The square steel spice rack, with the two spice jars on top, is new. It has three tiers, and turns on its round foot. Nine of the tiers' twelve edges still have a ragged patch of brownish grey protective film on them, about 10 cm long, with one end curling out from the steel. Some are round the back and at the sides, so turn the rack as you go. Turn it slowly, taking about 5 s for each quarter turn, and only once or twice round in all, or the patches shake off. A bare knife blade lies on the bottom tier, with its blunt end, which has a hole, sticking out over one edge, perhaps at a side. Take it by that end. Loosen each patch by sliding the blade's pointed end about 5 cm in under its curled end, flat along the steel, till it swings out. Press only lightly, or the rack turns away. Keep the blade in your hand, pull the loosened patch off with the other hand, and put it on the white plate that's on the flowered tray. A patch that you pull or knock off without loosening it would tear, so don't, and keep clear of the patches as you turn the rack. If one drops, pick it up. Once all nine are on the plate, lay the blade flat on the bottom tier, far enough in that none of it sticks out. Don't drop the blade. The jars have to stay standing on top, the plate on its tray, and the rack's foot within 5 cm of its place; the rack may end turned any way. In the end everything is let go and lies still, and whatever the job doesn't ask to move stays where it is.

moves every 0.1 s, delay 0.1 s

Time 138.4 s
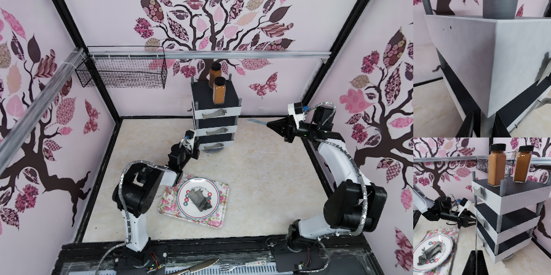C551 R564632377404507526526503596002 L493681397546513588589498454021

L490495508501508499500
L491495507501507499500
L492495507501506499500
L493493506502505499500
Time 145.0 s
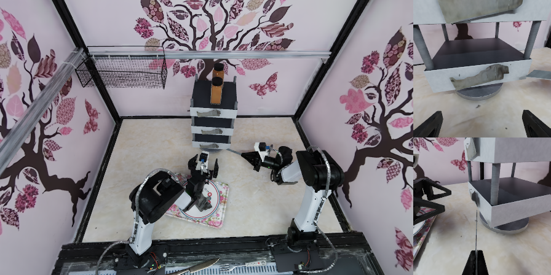C551 R548691380408508537538503593002 L505692376525514596597502474093

R491502503 L506503501500497498500
R493501502 L506502501500498498500
R495501502 L505502501
R497500502 L504502501
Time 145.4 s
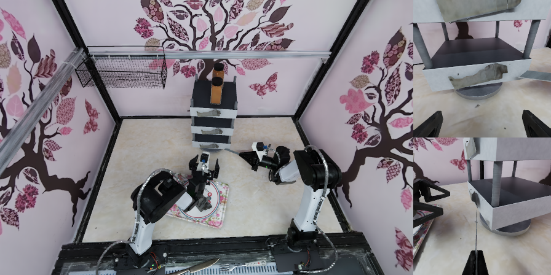C551 R546691380408509538538503592002 L505692375524513596597502475093

R497500501 L504502501
R497500501 L504503501
R497500501 L503503501
R498500500 L502502501
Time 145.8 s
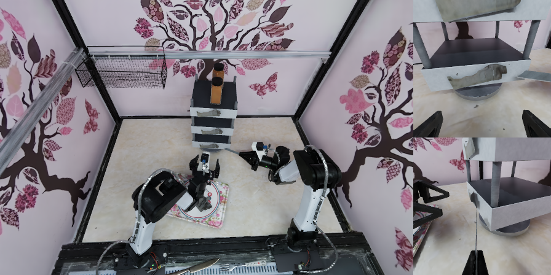C551 R546691381408509538539503592002 L506693375524513596597501476093

hold
hold
hold
hold
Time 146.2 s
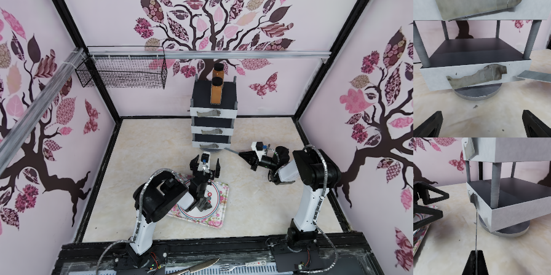C551 R546691381408508539539503592002 L506693376523513596597500477093

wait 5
R498506504 L502505506499500501500
R496511509499499500499 L505510514498500502500
R492509512 L507506520499500501500
R491502513501498500499 L507502522
